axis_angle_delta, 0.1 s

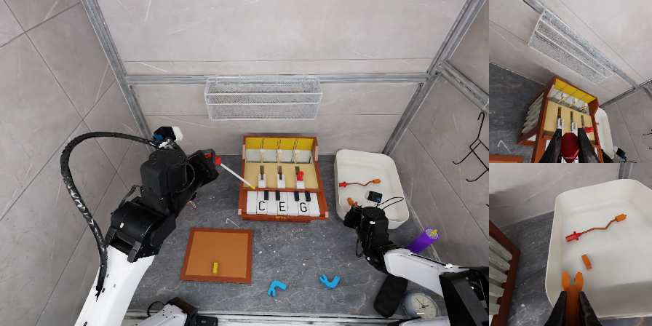R 396 -259 115, 91 -9 -41, -18 -97 -19, 13. L 292 222 468, 94 -20 -26, 0 -79 61, 17. Camera -102 92 877, 67 7 -73, 8 -100 -2

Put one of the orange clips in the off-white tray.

right position: 2.0 -1.8 -0.4; rotation: -0.45 0.89 0.01 5.3; gripper: 0.0
left position: 0.0 0.0 0.0; gripper: 0.0
